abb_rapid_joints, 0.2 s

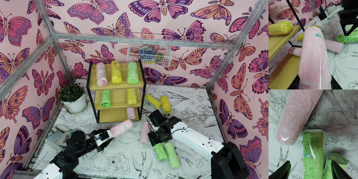R joints 38 89 61 -52 3 14, 242 -126 86, 16 7 -98, 41 -91 0, 69. L joints -28 34 12 6 19 29, 216 127 165, 64 -72 -27, -76 -54 -37, 38. Camera -102 2 882, 67 3 -75, 7 -100 3
T_ROB_R: MoveAbsJ [38.5,88.7,60.6,-51.8,3.4,14.0], vmax, fine, tool0;
T_ROB_R: g_MoveTo 69.1;
T_ROB_L: MoveAbsJ [-27.8,34.4,11.6,5.7,19.5,29.1], vmax, fine, tool0;
T_ROB_L: g_MoveTo 38.1;

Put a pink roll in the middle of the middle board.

T_ROB_R: g_MoveTo 68.8;
T_ROB_L: MoveAbsJ [-38.5,32.9,17.5,2.4,-2.6,17.9], vmax, fine, tool0;
T_ROB_L: g_MoveTo 24.3;
